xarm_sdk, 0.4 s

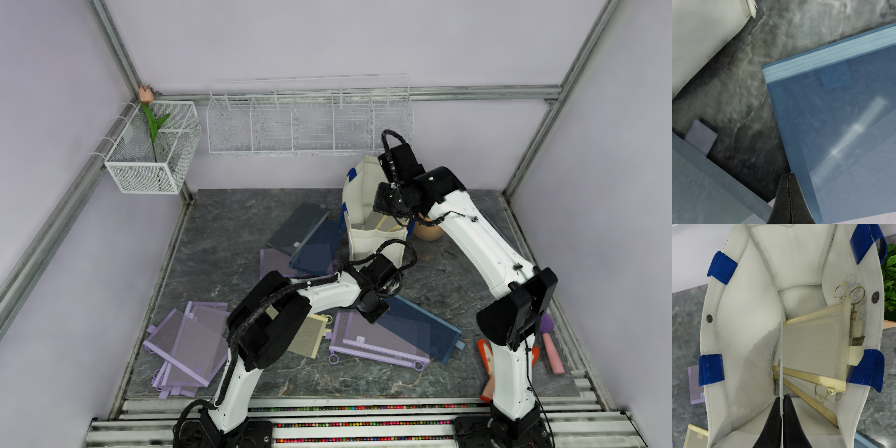R 461 -74 270, 59 10 -80, -14 -96 -23, 3. L 304 -44 17, 20 -26 -94, -80 -60 0, 0. Camera -109 70 900, 63 -2 -78, -2 -100 0
right.set_servo_cartesian([461.4, -74.1, 270.3, -164.1, -34.0, -17.2])
right.set_gripper_position(28)
left.set_servo_cartesian([303.7, -43.8, 16.7, -179.8, -19.4, -53.0])
left.set_gripper_position(0)

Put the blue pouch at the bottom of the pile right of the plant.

right.set_servo_cartesian([465.5, -72.4, 259.7, -164.3, -33.0, -17.0])
right.set_gripper_position(233)
left.set_servo_cartesian([300.6, -43.8, 10.3, -179.9, -19.2, -53.0])
